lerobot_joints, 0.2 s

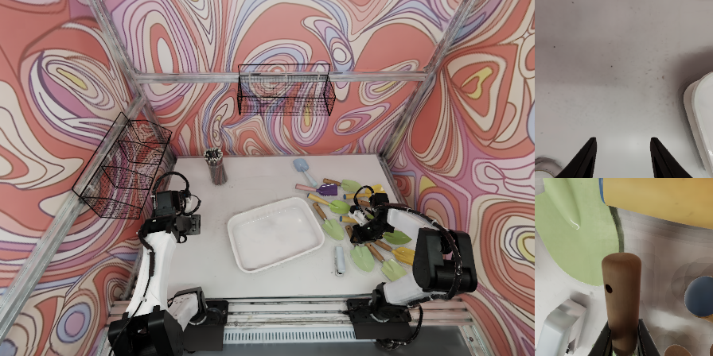R joints -6 88 47 -48 -16 -18, 241 -283 36, 4 28 -96, 22 -94 -26, 22. L joints 11 61 51 -52 4 8, 257 340 163, 48 2 -88, 4 -100 0, 50. Camera -122 64 892, 63 0 -78, -1 -100 -1
{"right_j1.pos": -5.8, "right_j2.pos": 88.0, "right_j3.pos": 46.6, "right_j4.pos": -47.7, "right_j5.pos": -16.1, "right_j6.pos": -18.3, "right_grip.pos": 24, "left_j1.pos": 11.4, "left_j2.pos": 60.9, "left_j3.pos": 50.9, "left_j4.pos": -51.5, "left_j5.pos": 4.5, "left_j6.pos": 7.9, "left_grip.pos": 54}

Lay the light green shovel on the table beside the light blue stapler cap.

{"right_j1.pos": -6.6, "right_j2.pos": 89.3, "right_j3.pos": 45.8, "right_j4.pos": -45.4, "right_j5.pos": -15.2, "right_j6.pos": -17.7, "right_grip.pos": 0, "left_j1.pos": 11.4, "left_j2.pos": 60.9, "left_j3.pos": 50.9, "left_j4.pos": -51.5, "left_j5.pos": 4.5, "left_j6.pos": 7.9, "left_grip.pos": 54}
